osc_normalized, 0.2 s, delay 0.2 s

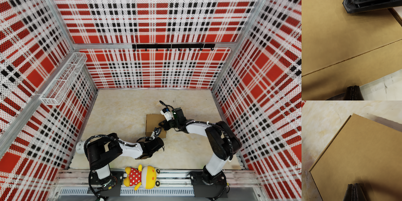R 332 -35 65, 29 74 -61, 60 -64 -48, 0. L 240 6 23, 71 -24 -66, -36 -93 -5, 0. Camera -108 27 882, 63 1 -77, 0 -100 -1

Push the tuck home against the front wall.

[0.000, 0.000, 0.000, 0.000, 0.000, 0.000, 1.00, 0.021, -0.002, -0.013, -0.008, -0.011, -0.003, 1.00]
